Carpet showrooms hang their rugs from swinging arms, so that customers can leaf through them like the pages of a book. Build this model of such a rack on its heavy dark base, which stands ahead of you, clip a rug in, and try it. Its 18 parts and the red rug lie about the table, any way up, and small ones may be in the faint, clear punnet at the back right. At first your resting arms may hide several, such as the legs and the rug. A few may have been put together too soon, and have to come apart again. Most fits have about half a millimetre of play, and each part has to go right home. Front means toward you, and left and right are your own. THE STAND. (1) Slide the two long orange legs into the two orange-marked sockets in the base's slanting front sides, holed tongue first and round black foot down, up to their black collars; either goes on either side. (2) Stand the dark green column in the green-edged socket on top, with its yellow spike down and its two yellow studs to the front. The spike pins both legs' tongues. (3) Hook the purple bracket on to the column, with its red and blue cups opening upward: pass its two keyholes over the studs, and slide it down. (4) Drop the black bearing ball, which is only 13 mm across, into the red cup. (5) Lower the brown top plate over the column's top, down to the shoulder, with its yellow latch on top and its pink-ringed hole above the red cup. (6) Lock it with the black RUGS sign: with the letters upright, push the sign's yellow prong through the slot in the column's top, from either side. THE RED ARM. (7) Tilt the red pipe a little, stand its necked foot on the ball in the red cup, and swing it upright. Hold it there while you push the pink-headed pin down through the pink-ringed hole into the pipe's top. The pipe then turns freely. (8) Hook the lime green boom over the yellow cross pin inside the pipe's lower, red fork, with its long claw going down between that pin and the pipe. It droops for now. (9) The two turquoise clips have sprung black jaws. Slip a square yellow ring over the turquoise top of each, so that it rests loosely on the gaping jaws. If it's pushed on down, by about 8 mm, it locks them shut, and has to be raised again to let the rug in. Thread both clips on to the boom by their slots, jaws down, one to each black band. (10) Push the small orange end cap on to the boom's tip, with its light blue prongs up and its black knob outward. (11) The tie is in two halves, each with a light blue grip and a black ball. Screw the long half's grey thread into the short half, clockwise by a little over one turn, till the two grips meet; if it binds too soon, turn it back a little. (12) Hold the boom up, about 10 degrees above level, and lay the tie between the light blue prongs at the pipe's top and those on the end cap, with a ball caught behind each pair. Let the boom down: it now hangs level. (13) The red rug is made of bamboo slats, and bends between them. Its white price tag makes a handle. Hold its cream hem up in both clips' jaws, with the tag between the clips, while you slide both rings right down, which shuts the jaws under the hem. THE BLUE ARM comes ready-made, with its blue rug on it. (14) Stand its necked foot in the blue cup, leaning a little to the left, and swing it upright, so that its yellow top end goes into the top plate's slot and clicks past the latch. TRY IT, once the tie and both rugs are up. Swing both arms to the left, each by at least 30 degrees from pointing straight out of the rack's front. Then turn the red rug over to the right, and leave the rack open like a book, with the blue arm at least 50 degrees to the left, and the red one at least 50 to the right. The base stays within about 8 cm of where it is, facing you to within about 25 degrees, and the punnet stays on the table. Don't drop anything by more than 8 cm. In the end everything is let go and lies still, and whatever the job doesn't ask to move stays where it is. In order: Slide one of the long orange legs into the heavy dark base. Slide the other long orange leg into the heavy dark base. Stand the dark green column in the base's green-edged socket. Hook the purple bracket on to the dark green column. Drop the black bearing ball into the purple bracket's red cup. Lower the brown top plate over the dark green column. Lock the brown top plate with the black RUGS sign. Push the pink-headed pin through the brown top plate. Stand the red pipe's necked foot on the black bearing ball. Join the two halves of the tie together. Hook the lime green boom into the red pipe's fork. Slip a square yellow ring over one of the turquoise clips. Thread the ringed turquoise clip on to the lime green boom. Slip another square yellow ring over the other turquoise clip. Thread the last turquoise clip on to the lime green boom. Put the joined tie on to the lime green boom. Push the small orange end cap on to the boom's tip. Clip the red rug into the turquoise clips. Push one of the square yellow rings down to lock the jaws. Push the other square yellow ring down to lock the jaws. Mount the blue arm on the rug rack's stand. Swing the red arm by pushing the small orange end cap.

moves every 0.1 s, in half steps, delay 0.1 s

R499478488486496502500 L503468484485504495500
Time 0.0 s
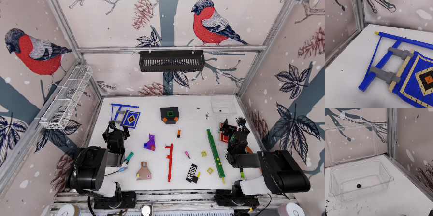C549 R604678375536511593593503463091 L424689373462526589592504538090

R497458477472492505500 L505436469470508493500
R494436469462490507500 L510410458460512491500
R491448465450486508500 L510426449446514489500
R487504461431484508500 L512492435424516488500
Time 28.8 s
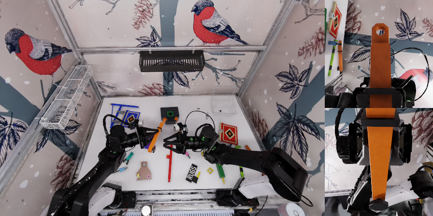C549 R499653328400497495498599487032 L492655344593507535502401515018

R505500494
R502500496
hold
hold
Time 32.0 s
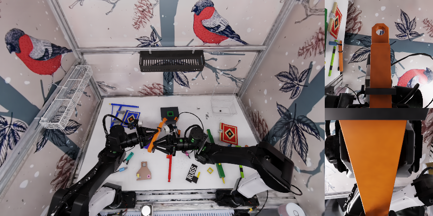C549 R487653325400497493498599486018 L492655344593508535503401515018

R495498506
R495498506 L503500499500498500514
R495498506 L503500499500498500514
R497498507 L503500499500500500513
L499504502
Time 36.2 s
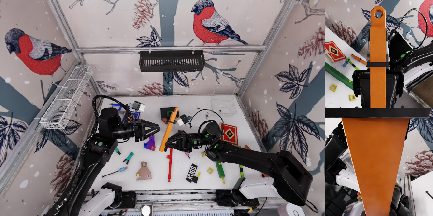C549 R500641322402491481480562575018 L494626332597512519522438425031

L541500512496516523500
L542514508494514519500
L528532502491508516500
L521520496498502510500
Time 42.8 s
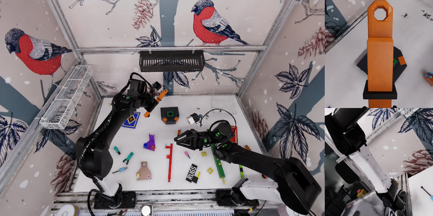C549 R511641324402491482480562576030 L489652391549566557568512428018

L480580504485498518490
L479582504483498519490
L477584498483498519490
L477592498480498520490
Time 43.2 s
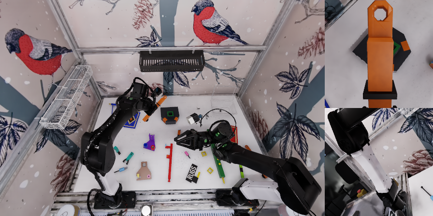C549 R511641324402491482480562576030 L487664391544573552567512427018

L477582496483498519490
L477584492481500518490
L474584489480500520490
L472594485478500521490
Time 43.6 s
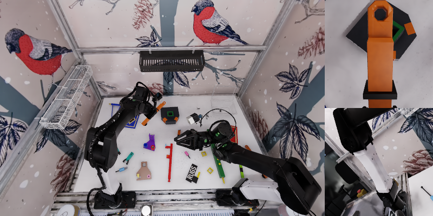C549 R511641324402491482480562576030 L485675391539580546567510426018

L476580485481500518490
L475584478478500519490
L472584474478502519490
L468594473476502520490
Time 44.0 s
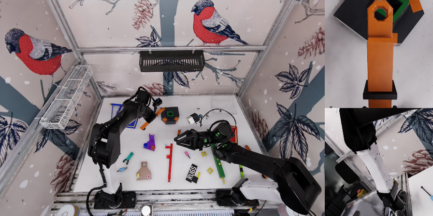C549 R511641324402491482480562576030 L483687390533586539566508425018

L472582474477502518490
L471582472477502518490
L472574470478502519490
L473574468478502519490
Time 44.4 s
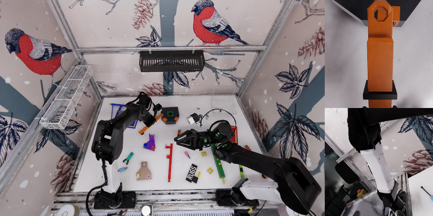C549 R511641324402491482480562576030 L481698387528591530565505424018

L472572470479502517490
L476560471480502515490
L487546481485502513490
L496534489489502510490
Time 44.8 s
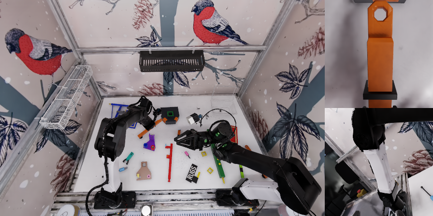C549 R511641324402491482480562576030 L479707385523594523564503423018

L502526495490502508490
L507520499492502507490
L510512502495500506490
L513514501495502506490
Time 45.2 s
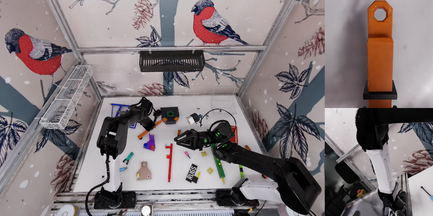C549 R511641324402491482480562576030 L478710386522595521564503423018

L515518500493502506490
L515518500494500504490
L512516499494500504490
L509516495495500502490
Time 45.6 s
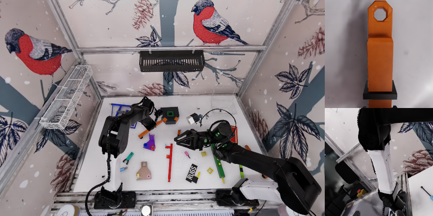C549 R511641324402491482480562576030 L479711387520596521563503423018

L509514495
L509514495
L509514495
L509514495
L509512495
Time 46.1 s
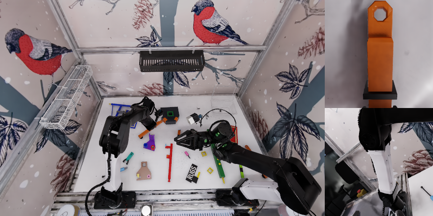C549 R511641324402491482480562576030 L480711387519596520563504423018

L507510494
L507506494
L507506494
L504504495
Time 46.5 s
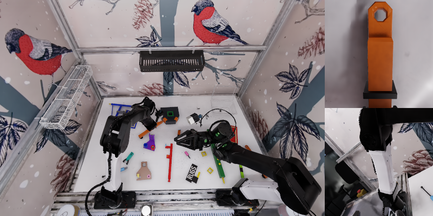C549 R511641324402491482480562576030 L480712387518596520563504423018

L504504495
L504504495
L504502495
L507502494496502500490
L512500492495502502490
L511500494
L505498494
L498496495
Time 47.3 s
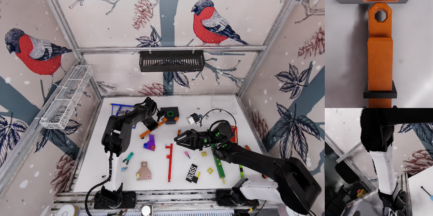C549 R511641324402491482480562576030 L482713387518597518563503422018

L494496495
L494496495
L494496495
L494496495
L494496495
L493496497
L492496499
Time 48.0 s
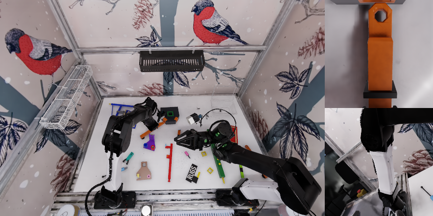C549 R511641324402491482480562576030 L483713386519597517563502422018

L493496501
L494494504
L495494506
L497494507
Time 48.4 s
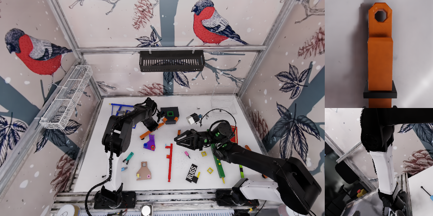C549 R511641324402491482480562576030 L482713385518597515563501422018

L499494506
L499494506
L498494505
L498496505
L500496504
L500496504
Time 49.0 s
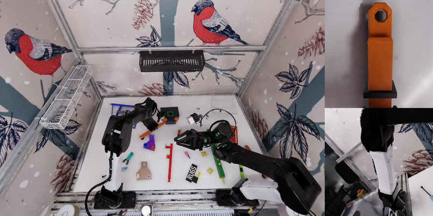C549 R511641324402491482480562576030 L482713385518597516563501422018

L500496504
L501496503
L501496503
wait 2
L502496505
L506494507
L507494510503502499490
L506496507
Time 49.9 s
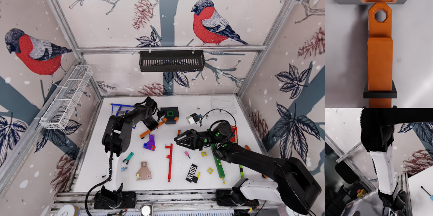C549 R511641324402491482480562576030 L482711387518597518563503422018

L505502504
L505504504499502502490
L507508503
L511508505
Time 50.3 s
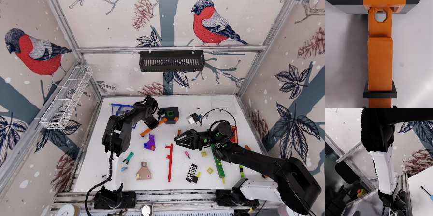C549 R511641324402491482480562576030 L483710388518596519563504422018

L514508508
L516508509
L517508512
L518508515
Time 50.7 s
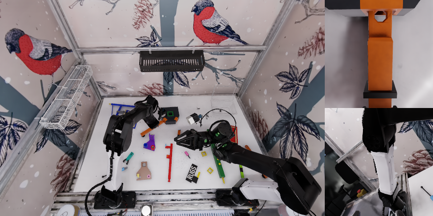C549 R511641324402491482480562576030 L484710388518597518562503421018

L514508513
L507510508
L505508504
L505508504
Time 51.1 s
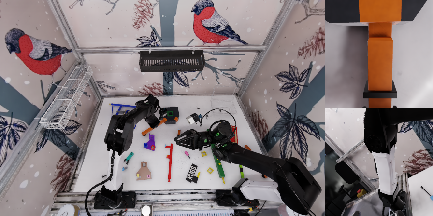C549 R511641324402491482480562576030 L485710390518597518561504421018

L505508504
L505508504
L503508503
L501508503
L500506500
L498504499
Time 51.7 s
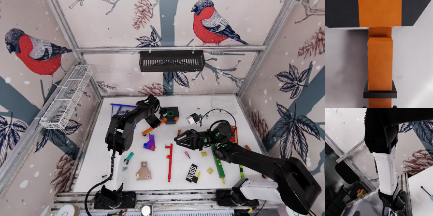C549 R511641324402491482480562576030 L486710390518597519561504421018

L498504499
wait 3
L500508500499498502490
L503514499
L507514503
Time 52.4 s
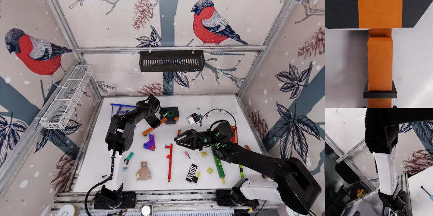C549 R511641324402491482480562576030 L486711390518597518562503421018

L509512504497500503490
L512506508
L512504508
L509504504
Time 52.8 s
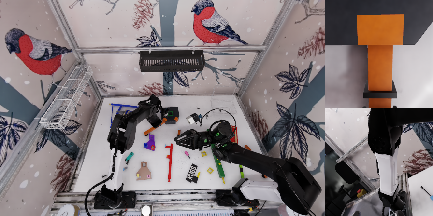C549 R511641324402491482480562576030 L489712392519596519562503422018

L507504503
L504504500
L504504500
L504502500
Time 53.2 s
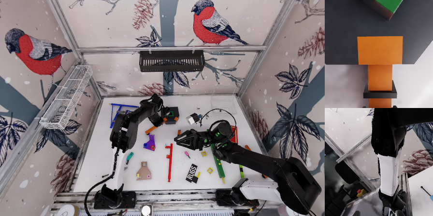C549 R511641324402491482480562576030 L491712394519596519562503422018

hold
L499504497
L494504493
L494502493
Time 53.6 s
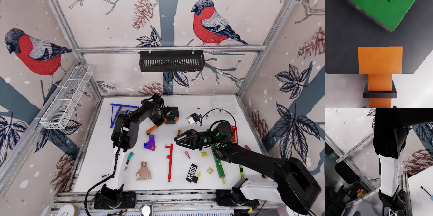C549 R511641324402491482480562576030 L492712395519597519562503422018

L494502493
L494504493
L494504493
L494504493
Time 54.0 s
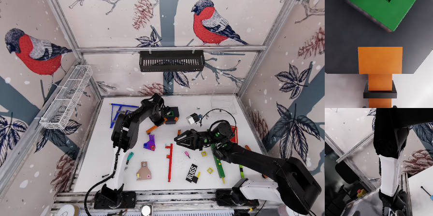C549 R511641324402491482480562576030 L492712395518597518562503422018

L494504493
L494504493
L494504493
L495504496
L495502496
L495502496
L497504497
L497502497
L497502497
L497502497
L497502497
L497502497
L497502497
L497502497
L497502497
L497502497
L500502496
L500502496
L504502500500500500509
L508502506
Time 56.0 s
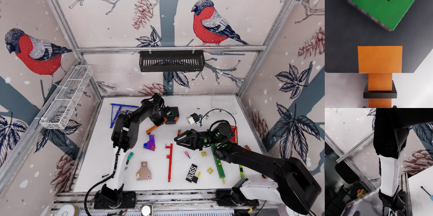C549 R511641324402491482480562576030 L492712395518597518562503422018

L513502510
L521500516
L526500520
L530500522502500495500
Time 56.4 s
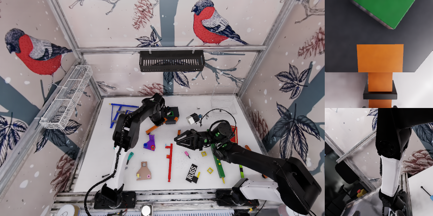C549 R511641324402491482480562576030 L492712394515598516562503422018

L534498526506500492500
L539498531507500490500
L544498533509500489500
L549496537512500488500
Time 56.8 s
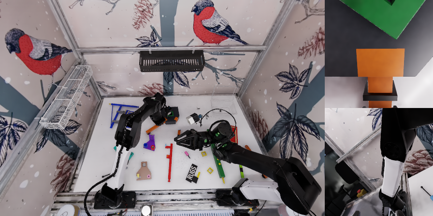C549 R511641324402491482480562576030 L492712395512598513562503421018

L552492541516500483500
L555488544520502480500
L559484549521502477500
L563480555525504474500
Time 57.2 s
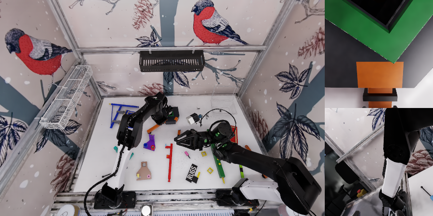C549 R511641324402491482480562576030 L493712396511599513562504422018

L561480554525504474500
L558480550524504476500
L550484545521502479500
L545488542518502480500
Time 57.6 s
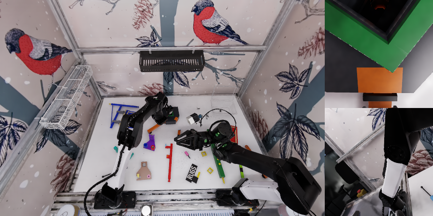C549 R511641324402491482480562576030 L494712396511598514562504422018

L540490538515500481500
L535492535515500482500
L532494532512500483500
L526498529510500487500
L524498529508498486500
L524498529508498486500
L525498527508500486500
L528498526511500485500
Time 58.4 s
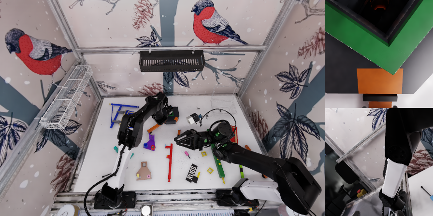C549 R511641324402491482480562576030 L494712396511599513562504422018

L528498526511500485500
L528498526511500485500
L527498528511500485500
L525498527510500487500
L523498526510500487500
L521498522509500489500
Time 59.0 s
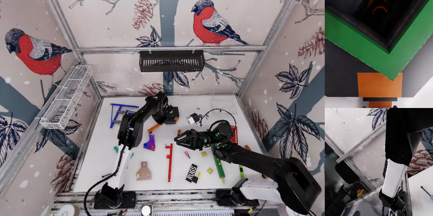C549 R511641324402491482480562576030 L495712397512598514562503422018

L517498521509500491500
L518498519509500491500
R528514502500506491500 L518498519508500493518
R554526502499512482500 L515498520508500493518
